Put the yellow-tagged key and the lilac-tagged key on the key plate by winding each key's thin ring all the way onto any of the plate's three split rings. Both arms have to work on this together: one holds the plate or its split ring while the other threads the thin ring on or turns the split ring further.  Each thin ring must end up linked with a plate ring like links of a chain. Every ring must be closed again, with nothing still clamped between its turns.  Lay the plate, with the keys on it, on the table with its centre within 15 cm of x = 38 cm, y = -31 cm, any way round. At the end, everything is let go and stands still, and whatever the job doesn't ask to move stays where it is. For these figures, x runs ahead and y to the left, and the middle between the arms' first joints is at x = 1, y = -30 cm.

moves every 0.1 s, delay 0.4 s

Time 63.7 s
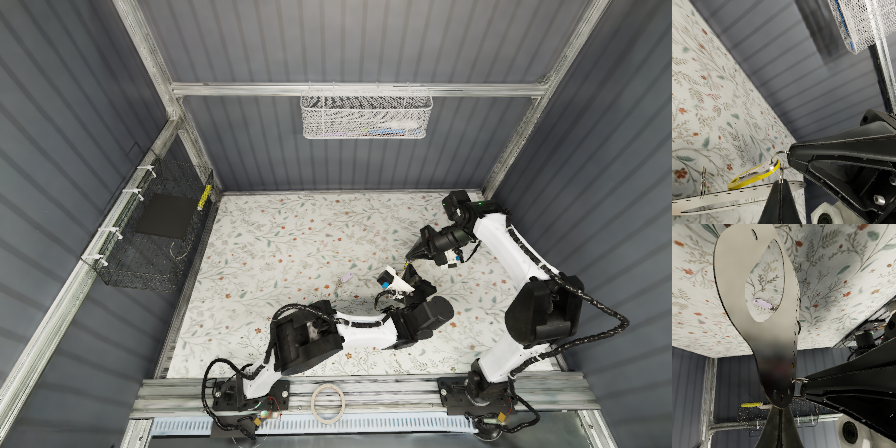C552 R550676354429570497495491401002 L551679349509509599555416503002

R508502508504502496499 L475539507498490524499
R508502508504502496499 L474541507497489523499
R508502508504502496499 L474541507496488522499
R508503508504502496499 L474541507496488521499
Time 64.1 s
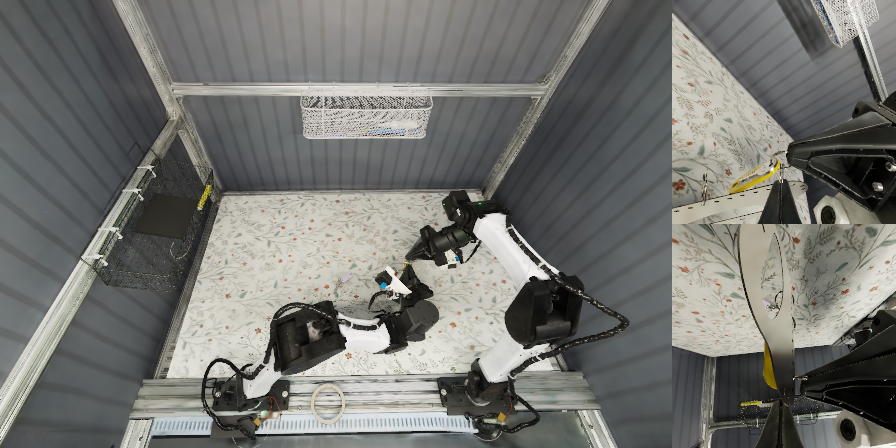C552 R549675353428569497495490401002 L551679349514503599560420494002

R508502508504502496499 L474541507496488521499
R508503508504502496499 L475541507496488521499
R508503508504502496499 L475541507496488521499
R508503508504502496499 L475541507496488520499
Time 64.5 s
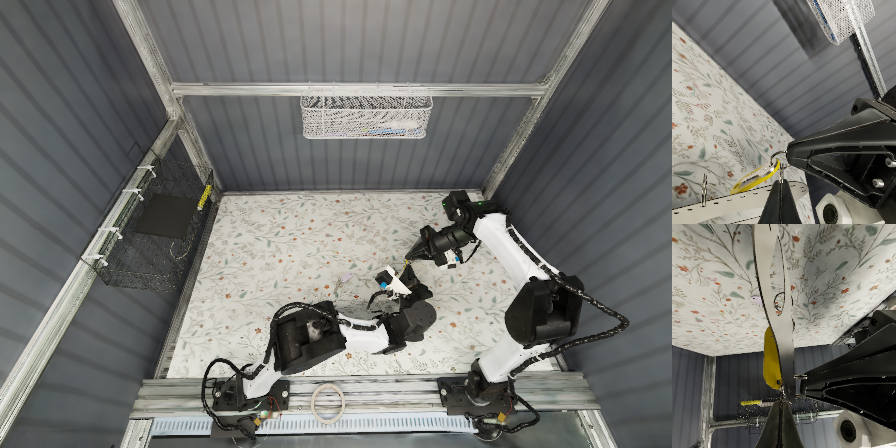C552 R549675353428569496495490401002 L551679349515503599561421493002

R508503508504502496499 L474540507495486523499
R508503508504502496499 L473539508493484525499
R508503508504502496499 L472538508492482527499
R507502507503502496499 L471536507492481528499
R507502506503502496499 L469535507492482529499
R507502505502502497499 L468535506492482529499
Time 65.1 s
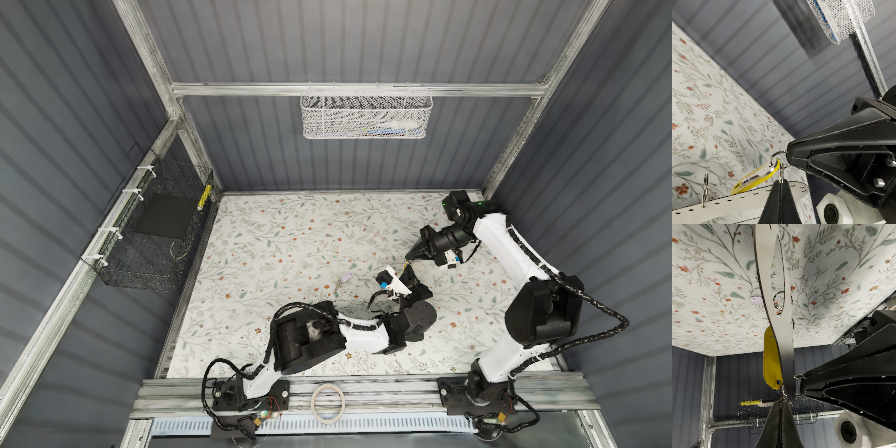C552 R549675353428569497495490401002 L551679349514503599562422494002

R507502504502502496499 L468534505492482530499
R507502503501502496499 L467533505492482530499
R507502503501502496499 L467534504495484528499
R508502502501502496499 L467535503497486526499
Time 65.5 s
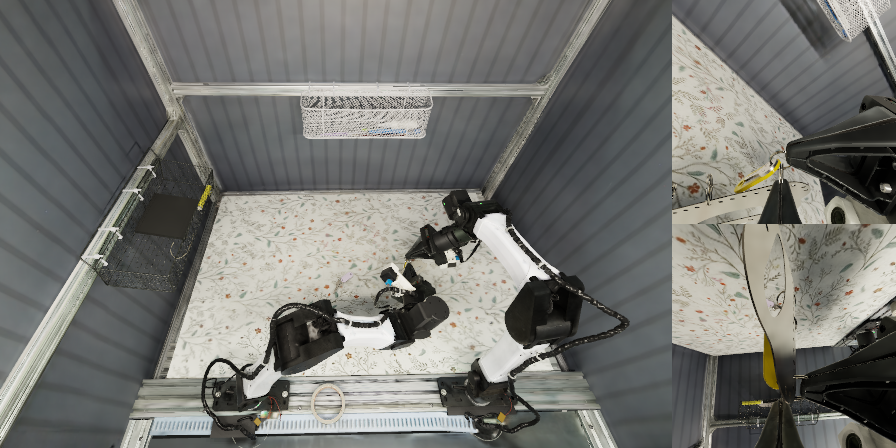C552 R549676354428570498495492400002 L551679350508510599568426502002

R508503502500502496499 L468535503498488525499
R508503502501502496499 L468535504499489525499
R508503503501502495499 L468535504499489524499
R509503503501502495499 L469536504499489524499
